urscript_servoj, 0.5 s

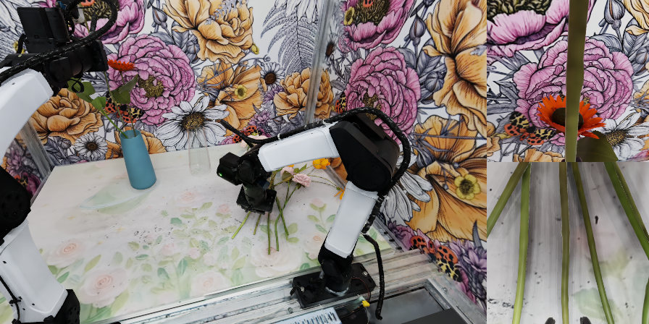R joints 41 88 53 -50 22 73, 242 -178 69, 31 -22 -92, -56 -83 1, 17. L joints -11 96 110 -19 0 -3, 497 203 489, 98 -19 -8, -19 -98 4, 3. Camera -284 7 633, 80 -20 -57, -25 -97 0
servoj([0.7201, 1.5352, 0.9316, -0.8780, 0.3792, 1.2815]) # right
rq_move(209) # right
servoj([-0.1910, 1.6752, 1.9264, -0.3392, 0.0036, -0.0520]) # left
rq_move(246) # left

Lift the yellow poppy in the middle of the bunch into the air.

servoj([0.6500, 1.6087, 0.8569, -0.6673, 0.3722, 1.1919]) # right
rq_move(210) # right
servoj([-0.2044, 1.6419, 1.6332, -0.0661, -0.0144, -0.0486]) # left
rq_move(255) # left
